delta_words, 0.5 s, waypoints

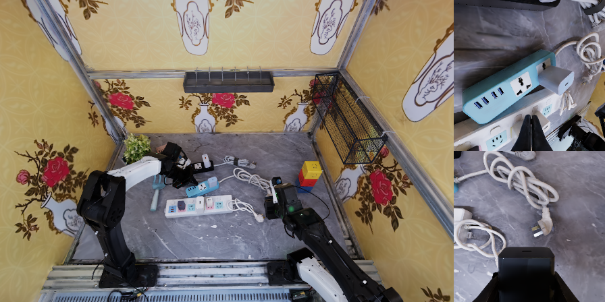R 173 767 365, -14 79 59, 99 7 15, 48. L -153 792 480, 58 81 6, 81 -58 11, 0. Camera 882, -1 76 65, 100 1 0

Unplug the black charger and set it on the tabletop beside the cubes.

R right 67 down 23 near 17 tipnear 8 cw 2 tipright 2 close 43 L right 1 down 7 away 11 ccw 2 tipleft 1
